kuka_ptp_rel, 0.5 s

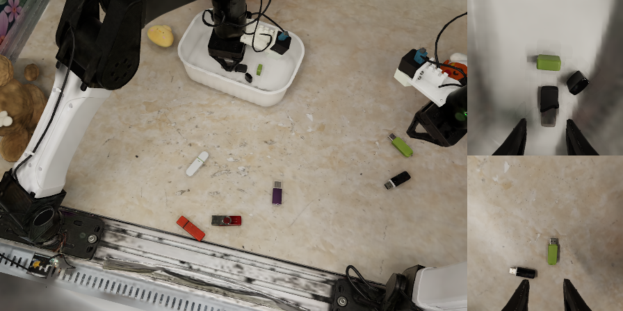R joints -6 88 66 -57 -16 -59, 306 -293 115, 17 25 -95, 81 -58 -1, 34. L joints -29 140 122 -70 1 60, 424 73 34, 1 -1 -100, -100 -1 -1, 41. Camera -90 -55 733, 39 9 -92, 24 -97 0

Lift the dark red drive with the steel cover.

R: PTP_REL {A1 29.45, A2 -8.55, A3 -11.84, A4 3.54, A5 3.55, A6 9.17}
R: GRIP(34.4)
L: PTP_REL {A1 0.07, A2 -32.00, A3 -31.07, A4 16.73, A5 6.10, A6 -32.61}
L: GRIP(41.7)
